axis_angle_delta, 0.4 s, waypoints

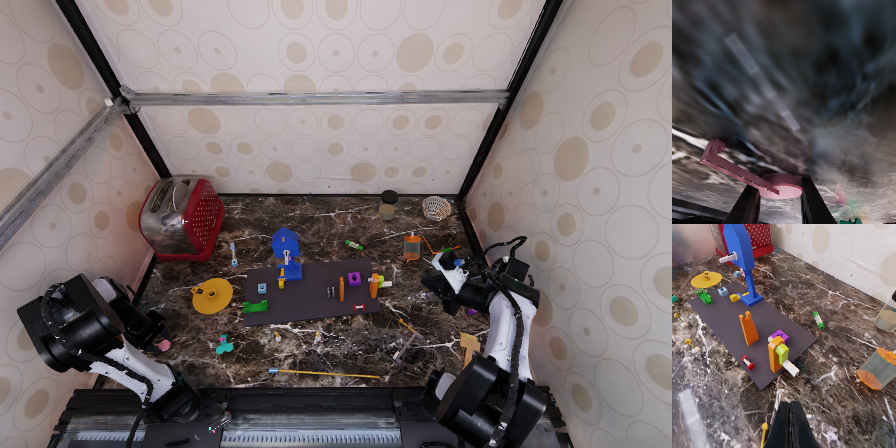R 242 -291 206, 56 69 -45, 78 -63 1, 0. L 153 428 14, -15 -27 -95, 87 -49 0, 29. Camera -127 -56 885, 64 -1 -77, -1 -100 0

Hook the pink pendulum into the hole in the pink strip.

right position: 0.0 0.0 0.0
left position: -0.1 -0.4 4.7; rotation: 0.50 -0.41 -0.76 3.5; gripper: 1.7
